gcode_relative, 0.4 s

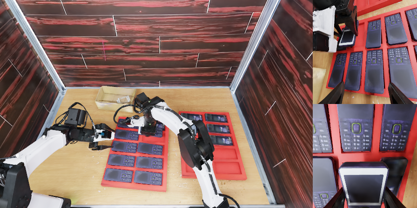R 370 -28 81, 11 15 -98, 99 -8 10, 53. L 291 138 136, 20 -74 -64, -94 5 -34, 65. Camera -109 -79 879, 63 1 -77, 0 -100 -1

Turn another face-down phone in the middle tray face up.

T1 G91 G1 X1.5 Y0.6 Z-0.2 A0.1 B-0.1 C0.2 S13.5
T2 G91 G1 X0.7 Y-0.4 Z0.8 A0.0 B0.0 C0.0 S63.5
